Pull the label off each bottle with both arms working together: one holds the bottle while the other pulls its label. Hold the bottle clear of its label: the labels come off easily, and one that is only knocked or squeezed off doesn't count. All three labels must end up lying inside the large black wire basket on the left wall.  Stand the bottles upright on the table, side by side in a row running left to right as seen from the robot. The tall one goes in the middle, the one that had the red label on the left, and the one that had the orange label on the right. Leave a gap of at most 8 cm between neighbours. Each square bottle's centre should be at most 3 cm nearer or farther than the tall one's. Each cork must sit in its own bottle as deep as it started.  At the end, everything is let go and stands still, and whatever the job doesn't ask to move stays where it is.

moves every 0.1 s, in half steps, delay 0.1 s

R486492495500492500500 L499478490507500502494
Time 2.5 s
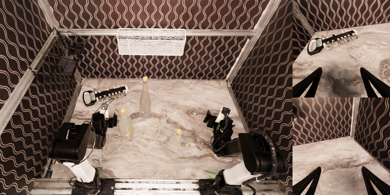C552 R600692374525522594596506473094 L439702379495543590599512500094

R475482490500484500500 L499456482514500505494
R451466480499468498500 L496412464525500508484
R432452473499458498500 L496372455537498513487
R410448458496444495492 L493346446544496517479
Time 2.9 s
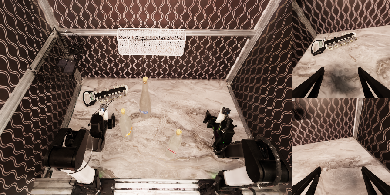C552 R597687372517520596598507481094 L439695375495537593599513500080

R394456446492434494492 L493342438545496519485
R382472425488428493492 L491362436539494520481
R380488411486426494500 L490384441531492521488
R382498395483428492495 L492426455517492518489
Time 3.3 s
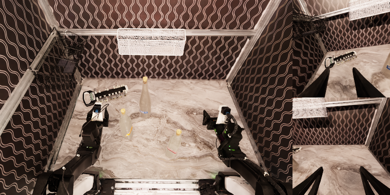C552 R584673364489513599599505510085 L438666366492507599598519506054

R388506388483430492500 L493456467508492514495
R392508380481430493495 L493486483499494511500
R400502378479432493500 L496500493496496507500
R404490371478430489495 L498504499495496505500
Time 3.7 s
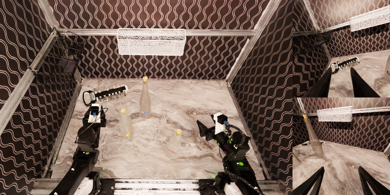C552 R570667350462511592592501539080 L438656361490497599597523510047

R407476364480430489500
R418474367482434488500 L498494501
R429484376482442488500 L498492501
R448494402484456488500 L498492501
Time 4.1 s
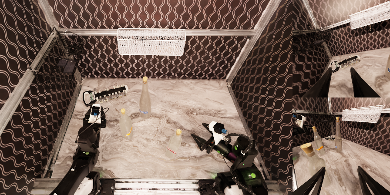C552 R555660329431518571572499570075 L437658361489500599596525511047

R462496423487466491500 L500490500
R483498455492482494500 L501490502
R498496476496492495500 L501490502
R500494485 L501490502
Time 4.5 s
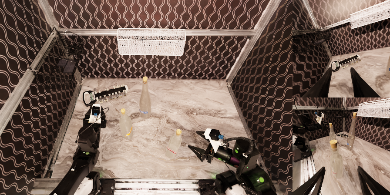C552 R549660318421525556558502581075 L437658361488500599596526511047

R501488489 L500490500
R500486492 L500496500
R500484492
R498486492
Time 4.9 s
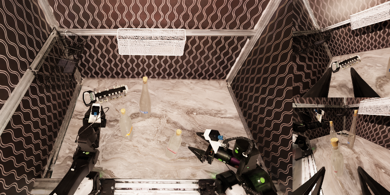C552 R549660318421527555558502582075 L437657361488500599596526511047

R499492496
R499498496
hold
hold
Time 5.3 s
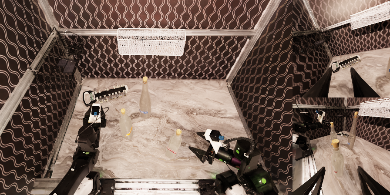C552 R549659317421526555557501582075 L437657361488500599596526511047

hold
hold
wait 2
R494498502 L511498493502506508500
R488498503 L519496485502512514500
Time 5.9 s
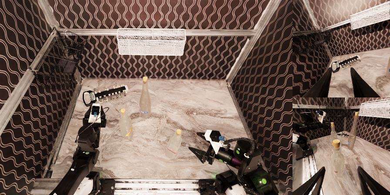C552 R549659317420526555557501582075 L437657361488500599596526511047

R475498507 L536498472502522529500
R469498517501508502500 L553506460499530542500
R452502536499512502500 L570522452496538555500
R442508560499518502500 L579542449495542564500
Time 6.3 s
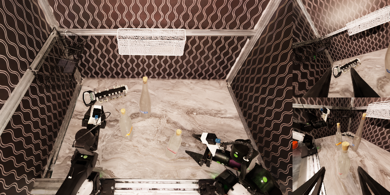C552 R543658313416526548550500587075 L441650356497490599593537507047

R447512571497522503500 L583550448496544569500
R457508570499522504500 L586558450495544572500
R481494551504520507500 L588556449499544573500
R493488533507514509500 L588554449503544572500
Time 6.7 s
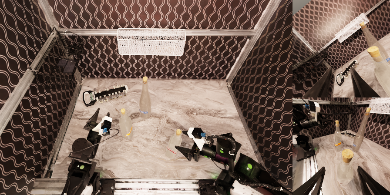C552 R534661320419530550553501585075 L452648347519485597577563494047

R499492519504510507500 L586556451507544571500
R500500515502508506500 L584554450511544570500
R501506510499506504500 L582550451517546568500
R501508510 L580546451522546566500
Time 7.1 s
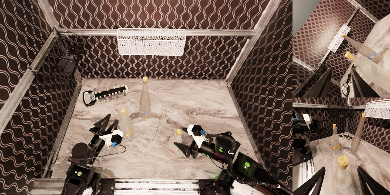C552 R534659322420526553555500583075 L462649340540486590555583488047

R500508506498504501460 L579542454528546563495
R502506506498504501460 L578538452531548560495
R501504504500502500460 L577538456534548557500
R499506502500500500464 L576538458536550556500
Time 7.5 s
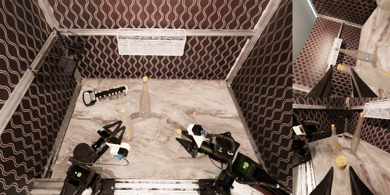C552 R534659323420525555557501582032 L474652332565490575522597494043

R500504500499500498472 L574534461541550551500
R500504500499500498472 L574524459548552547500
R500504500499500498472 L575512465547548537500
R500504500 L577504471548544530500
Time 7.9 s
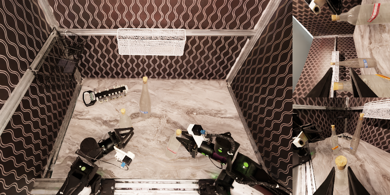C552 R534659323420525555557501582029 L484658329580498560499600505043

R500480500 L564492484536530517500
R500456500 L551482498527516507500
R486420502499490498490 L528478503518506499500
R475384499501480502490 L511480503514502496500
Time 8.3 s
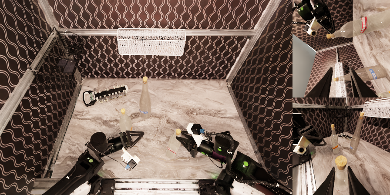C552 R533659323421528555557501582029 L495661326591503542487597521043

R447372502507456509490 L499484504510498497500
R425368500513436517490 L499492502
R418376502516420520490 L499496502
R417378500519410524490
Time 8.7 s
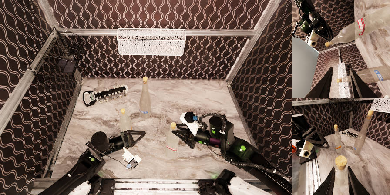C552 R527652328417538540546507589029 L496659326591500541489596526043

R421376501522404527490
R429370497525402530490
R432388487524404529490
R438412478520410526490
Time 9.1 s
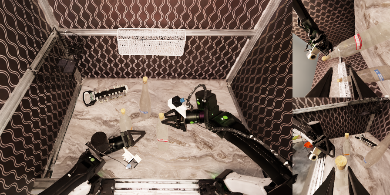C552 R516646335407536510515511598029 L496659326591499542489596526043

R456434468514428521490
R473444464510444520490
R490448457507460519490
R498444455505470519490
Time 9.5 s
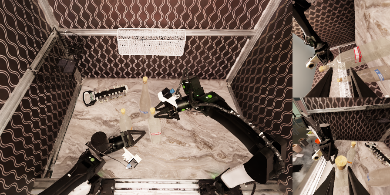C552 R507642339407533483484507598029 L496658326591499542489596526043

R501444458505476517490
R503442464503480518490
R500442469503482518490
R500444471503484518490
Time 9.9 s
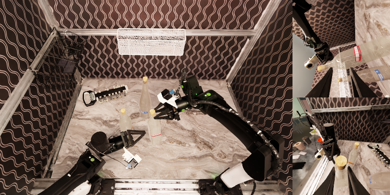C552 R507641337408533477478506597029 L496658326591499542489596526043

R499452473503486518490
R500464477500488515490
R502476483499492511490
R503480487500494508490
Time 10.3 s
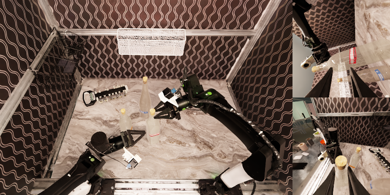C552 R506637335408529473473504596029 L496658326591499542489596527043

R502486493
R503488497
R504492499
R502494499
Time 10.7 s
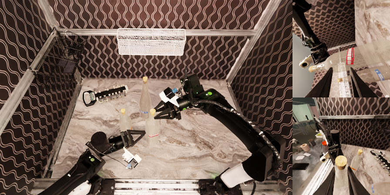C552 R506635334408525470470504595029 L496658326591499542489596527043

hold
hold
R501504504
R501504504
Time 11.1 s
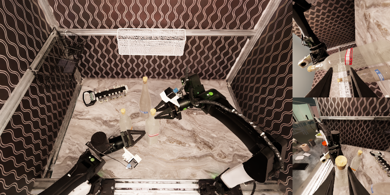C552 R507634333408525470470502595029 L496658326591499542489596527043

R501504502
R501504502
R501504504
R501504502
R501504502
hold
L501510502
L503518503499500498500
L505530505
L506542507499502498500
L510540508
L516526506
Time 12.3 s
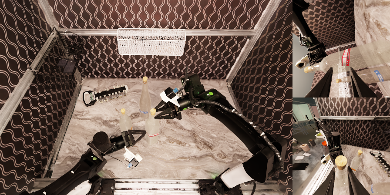C552 R507634333408525470470502595029 L497661328591499542489596526043

L519508503
L519504503
L511502501
L504498501
